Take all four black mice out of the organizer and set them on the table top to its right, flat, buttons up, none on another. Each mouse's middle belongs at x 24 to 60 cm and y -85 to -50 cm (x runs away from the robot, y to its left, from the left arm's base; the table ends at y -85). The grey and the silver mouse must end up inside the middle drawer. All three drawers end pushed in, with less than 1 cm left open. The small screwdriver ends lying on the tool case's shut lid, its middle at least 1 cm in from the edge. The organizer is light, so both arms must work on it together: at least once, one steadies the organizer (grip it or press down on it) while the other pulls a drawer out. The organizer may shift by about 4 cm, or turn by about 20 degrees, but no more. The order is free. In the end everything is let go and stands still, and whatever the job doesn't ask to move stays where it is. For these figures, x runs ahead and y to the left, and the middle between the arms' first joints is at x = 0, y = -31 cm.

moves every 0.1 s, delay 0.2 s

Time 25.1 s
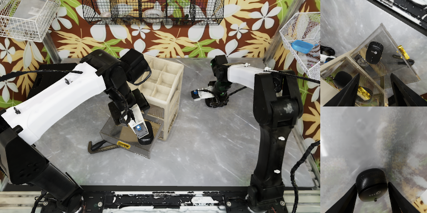C553 R561687399499597524492476597060 L481640341521598506413521456067

R501494506
R502494505
R502492502500501501520
R502489501500501501520
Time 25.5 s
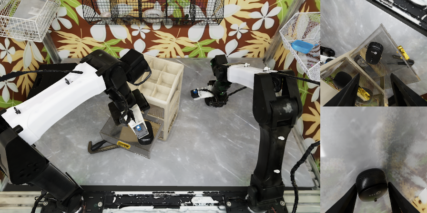C553 R560687400498597525493475596060 L481640341521598505413521456067

R502489501500501501518
R503492496
R503492496
R503492496
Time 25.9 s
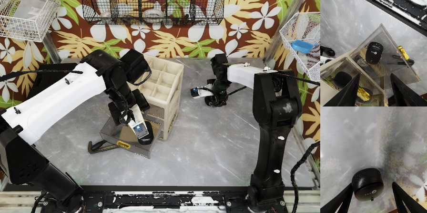C553 R560687402498596528493472596079 L481640341521598505413521456067

R502492497
R502492499
R500491503
R499491506504500501500
